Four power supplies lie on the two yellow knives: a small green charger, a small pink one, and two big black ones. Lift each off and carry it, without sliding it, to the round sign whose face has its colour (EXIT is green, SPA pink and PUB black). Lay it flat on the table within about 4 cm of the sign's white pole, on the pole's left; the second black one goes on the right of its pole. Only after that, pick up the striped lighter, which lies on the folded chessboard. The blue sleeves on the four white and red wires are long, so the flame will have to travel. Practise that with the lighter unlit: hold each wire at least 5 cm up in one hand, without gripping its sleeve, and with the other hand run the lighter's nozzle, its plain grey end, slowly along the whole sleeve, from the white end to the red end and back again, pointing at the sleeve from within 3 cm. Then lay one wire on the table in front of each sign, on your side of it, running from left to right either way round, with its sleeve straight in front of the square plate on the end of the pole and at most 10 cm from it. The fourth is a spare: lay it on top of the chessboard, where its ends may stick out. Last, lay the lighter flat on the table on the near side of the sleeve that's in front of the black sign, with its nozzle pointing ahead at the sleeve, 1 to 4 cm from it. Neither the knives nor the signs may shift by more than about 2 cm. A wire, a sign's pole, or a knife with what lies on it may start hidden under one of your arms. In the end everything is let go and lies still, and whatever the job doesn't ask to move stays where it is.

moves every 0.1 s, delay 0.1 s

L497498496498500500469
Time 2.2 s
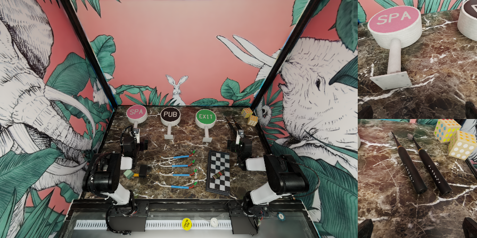C551 R601705375521548585597482486098 L438704377498545589599512497097

L495496493497500500469
L488489482492499499483
L482483473488499499500
L479483468485499499500
L480488466481501499500
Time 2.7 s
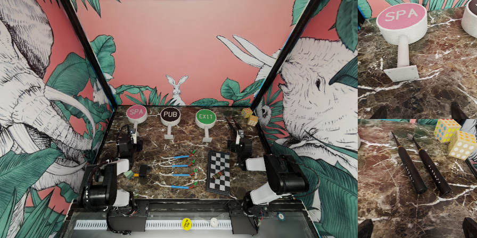C551 R601705375521548585597482486098 L434699372495549587599511500067

L482493464478502498500
L483495461477503498500
L484498457476503497500
L484502455476504497500
L485505455476504497500
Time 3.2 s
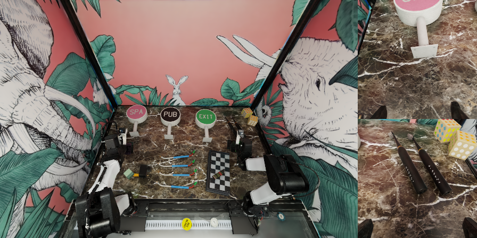C551 R601705375521548585597482486098 L423692359493566575600509501067

L485508454477504496500
L486508455478505496500
L485507455479505496500
L486506457480505497500
L486507457480506496500
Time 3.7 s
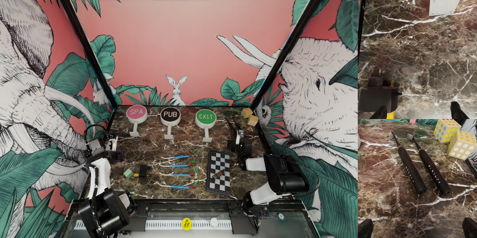C551 R601705375521548585597482486098 L412695342494585553600506502067

L486507457480506496500
L485505459480506496500
L488503463482506496500
L491502469485505497500
L493501473487505498500
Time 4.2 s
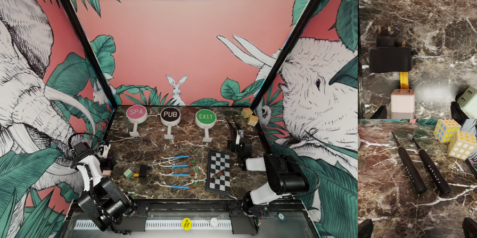C551 R601705375521548585597482486098 L405698328498594533600502500067

L494501476489504498500
L494499480490503498500
L494499483492503498500
L496498485493502498500
L497498487494502499500
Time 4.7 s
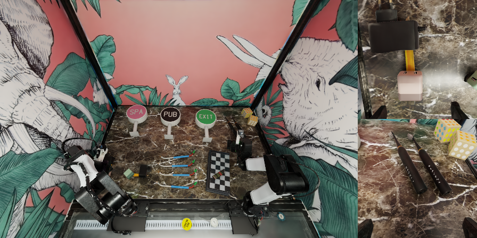C551 R601705375521548585597482486098 L402699322500597525600501497067

L497497488494502499500
L497497489494502498500
L497497490495501498500
L499497491496501498500
L500496492496501498500
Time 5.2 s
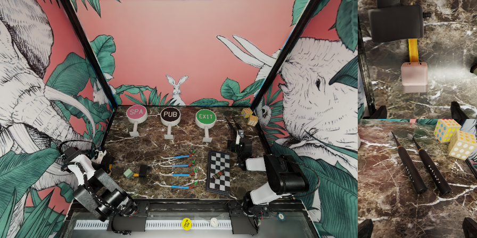C551 R601705375521548585597482486098 L400700319500598519600501496067

L501496494497501498500
L501496495497501498500
L502496496
L502496496
L502496496
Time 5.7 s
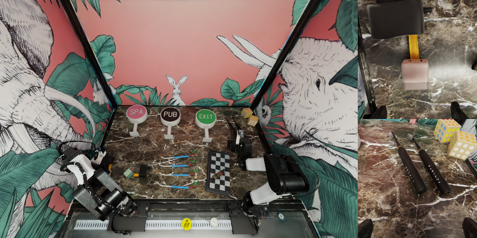C551 R601705375521548585597482486098 L399699318500598518600501495067

L502497497
L502498497
L502499498
hold
hold
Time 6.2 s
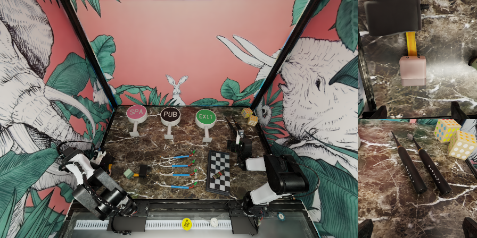C551 R601705375521548585597482486098 L400699317502599516600499495067

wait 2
L498503503
L498506505
L496519511501498501500
L494531517501497501500
L495530515501497501500
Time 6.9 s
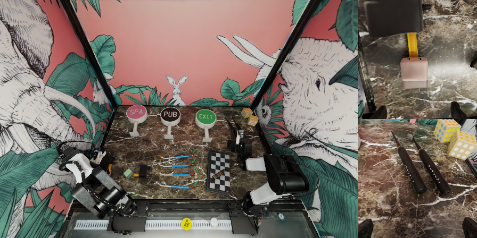C551 R601705375521548585597482486098 L399701318502599516600499495067

L497531511
L496529509502497502500
L498530507502498502500
L500529504
L500522504
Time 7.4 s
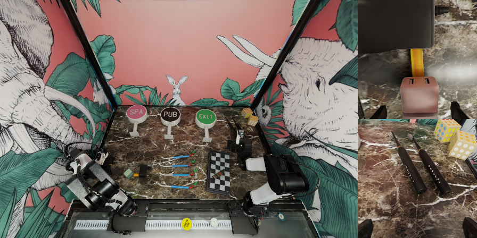C551 R601705375521548585597482486098 L398712321502599516600498497067

L500516504
L501511503
L502509501
L504508500
L505507499
